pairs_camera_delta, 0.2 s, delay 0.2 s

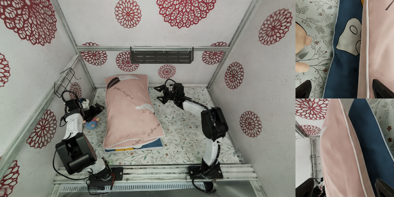R 72 -41 931, -81 -21 55, 25 73 64, 92. L -347 92 856, 29 -6 96, 77 -58 -27, 92. Camera 882, 1 -65 -76

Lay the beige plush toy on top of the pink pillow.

R: position x=+38 y=+3 z=+8 rotation rx=+0.6 ry=+2.8 rz=+1.1 grip=+1 | L: position x=-50 y=+58 z=-14 rotation rx=-3.8 ry=-17.2 rz=+16.7 grip=+1
